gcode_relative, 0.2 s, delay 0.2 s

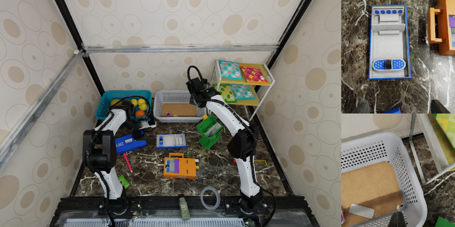R 517 -114 228, 67 -21 -71, -29 -96 0, 1. L 340 186 129, -1 -64 -77, -100 -1 2, 65. Camera -122 65 875, 64 0 -77, 0 -100 0

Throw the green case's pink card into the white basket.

T1 G91 G1 X5.1 Y3.8 Z-11.9 A0.0 B0.6 C1.8 S0.0
T2 G91 G1 X0.0 Y0.0 Z0.0 A0.0 B0.0 C0.0 S66.3
